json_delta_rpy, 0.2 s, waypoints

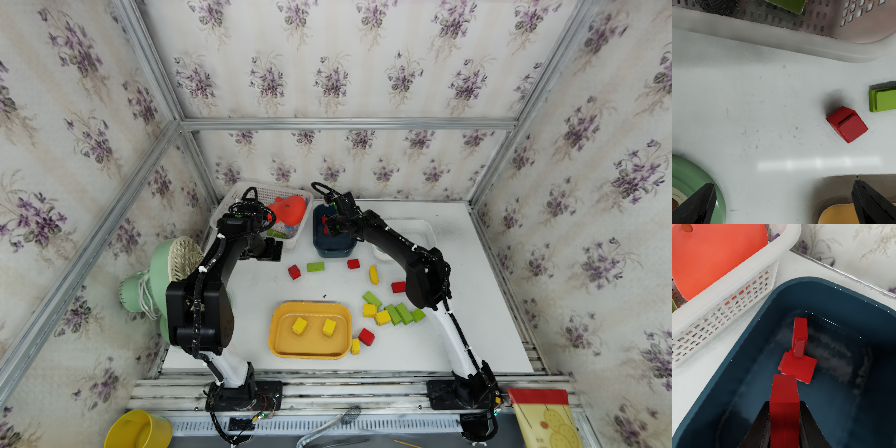R 536 64 105, 59 37 -71, 53 -85 0, 15. L 369 287 141, 26 -1 -97, -5 -100 0, 89. Camera -123 64 889, 64 -1 -77, -1 -100 1

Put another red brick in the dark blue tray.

{"right": {"position": {"x": -6.8, "y": -1.9, "z": -37.6}, "rotation": {"roll": -2.1, "pitch": 3.6, "yaw": 0.4}, "grip": 0.00}, "left": {"position": {"x": -0.2, "y": 0.0, "z": 0.1}, "rotation": {"roll": 0.1, "pitch": 0.1, "yaw": 0.0}}}
